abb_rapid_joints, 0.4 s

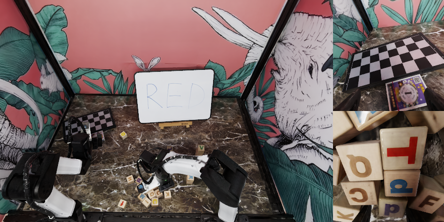R joints 59 103 63 -50 0 -58, 156 -46 27, -1 -2 -100, 90 44 -1, 45. L joints 0 92 22 45 -20 7, 380 351 85, 87 31 -40, 23 -95 -23, 93. Camera -120 -50 893, 64 -1 -77, 1 -100 2
T_ROB_R: MoveAbsJ [59.2,103.5,62.8,-49.9,0.0,-57.7], vmax, fine, tool0;
T_ROB_R: g_MoveTo 45.5;
T_ROB_L: MoveAbsJ [-0.3,91.7,21.8,45.3,-19.6,6.8], vmax, fine, tool0;
T_ROB_L: g_MoveTo 92.9;

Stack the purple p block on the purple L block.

T_ROB_R: MoveAbsJ [59.3,103.6,63.9,-50.4,0.2,-56.9], vmax, fine, tool0;
T_ROB_R: g_MoveTo 45.8;
T_ROB_L: g_MoveTo 93.0;
